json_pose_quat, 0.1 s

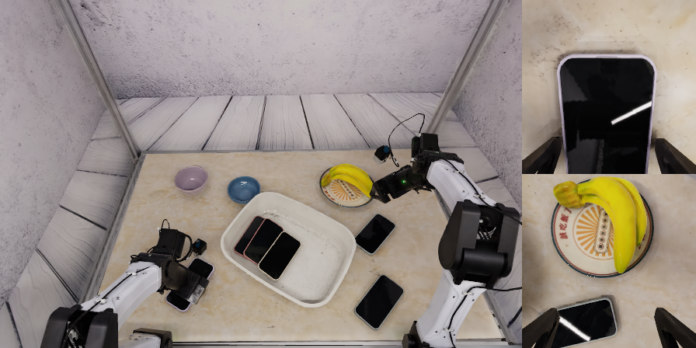R 456 -324 133, 42 26 -87, 52 -86 -1, 87. L 202 269 19, 23 -12 -96, -48 -88 -1, 86. Camera -146 37 885, 66 2 -75, 1 -100 -2
{"right": {"position": [0.456, -0.324, 0.133], "rotation": [0.071, -0.932, -0.258, -0.242], "gripper": 0.087}, "left": {"position": [0.202, 0.269, 0.019], "rotation": [0.028, 0.960, -0.246, 0.129], "gripper": 0.086}}

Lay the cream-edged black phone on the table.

{"right": {"rotation": [0.071, -0.932, -0.259, -0.242]}, "left": {"position": [0.206, 0.263, 0.023], "rotation": [0.043, 0.956, -0.252, 0.141], "gripper": 0.087}}
